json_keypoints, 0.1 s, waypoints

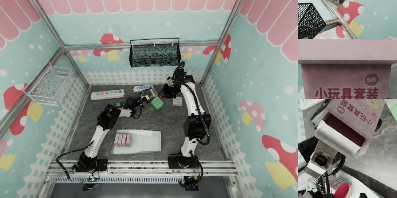R 375 -175 260, 22 67 -71, -3 -73 -69, 25. L 466 -123 181, 35 -87 36, -61 -50 -62, 65. Camera -152 -93 922, 60 0 -80, -3 -100 -2
{"right": {"points": [349.3, -254.8, 345.4, 375.9, -158.7, 275.0, 374.4, -191.0, 244.4]}, "left": {"points": [424.1, -18.7, 138.4, 440.5, -143.9, 154.8, 491.8, -101.6, 207.3]}}

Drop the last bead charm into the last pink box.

{"right": {"points": [355.9, -244.4, 374.8, 390.4, -151.3, 304.2, 380.5, -179.0, 275.1]}, "left": {"points": [424.1, -18.7, 138.6, 442.0, -142.5, 156.6, 490.1, -102.8, 206.0]}}
